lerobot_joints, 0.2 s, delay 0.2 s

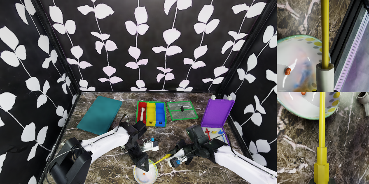R joints 27 73 38 -28 -34 -94, 208 -96 100, 10 67 -73, 76 42 49, 14. L joints -42 97 65 -61 41 15, 140 36 109, -47 -47 -75, -64 -41 65, 16. Camera -60 57 836, 70 2 -72, 2 -100 -1
{"right_j1.pos": 26.6, "right_j2.pos": 73.2, "right_j3.pos": 38.3, "right_j4.pos": -27.6, "right_j5.pos": -34.0, "right_j6.pos": -93.7, "right_grip.pos": 15, "left_j1.pos": -41.6, "left_j2.pos": 97.4, "left_j3.pos": 65.3, "left_j4.pos": -61.1, "left_j5.pos": 40.7, "left_j6.pos": 15.1, "left_grip.pos": 17}

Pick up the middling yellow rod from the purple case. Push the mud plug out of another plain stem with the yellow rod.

{"right_j1.pos": 27.0, "right_j2.pos": 73.3, "right_j3.pos": 38.2, "right_j4.pos": -27.5, "right_j5.pos": -34.4, "right_j6.pos": -93.6, "right_grip.pos": 0, "left_j1.pos": -43.5, "left_j2.pos": 103.9, "left_j3.pos": 72.5, "left_j4.pos": -59.2, "left_j5.pos": 40.4, "left_j6.pos": 12.4, "left_grip.pos": 13}
